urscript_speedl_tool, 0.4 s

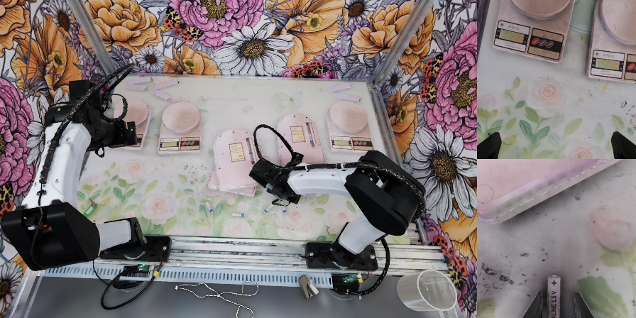R 163 826 376, 25 87 42, 89 -5 -44, 26. L -356 648 448, -7 91 40, 99 0 17, 93. Camera 842, 0 86 51, 100 0 0

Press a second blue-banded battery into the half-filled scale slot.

speedl(in_tool([-0.011, 0.009, 0.004, -0.02, -0.04, -0.03]), a=5) # right
rq_move(181) # right
speedl(in_tool([0.000, 0.000, 0.000, 0.00, 0.00, 0.00]), a=5) # left
rq_move(0) # left
